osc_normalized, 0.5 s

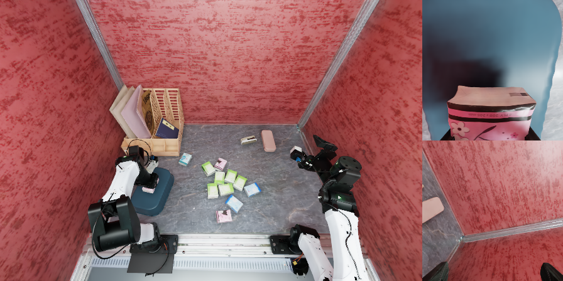R 300 -332 340, 99 6 -11, 13 -29 95, 82. L 238 355 102, 11 -2 -99, -22 -98 0, 46. Camera -120 59 879, 63 0 -77, 1 -100 0

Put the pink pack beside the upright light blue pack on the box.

[0.000, 0.000, 0.000, 0.000, 0.000, 0.000, -0.83, 0.005, 0.024, -0.076, 0.000, 0.000, 0.000, 0.08]
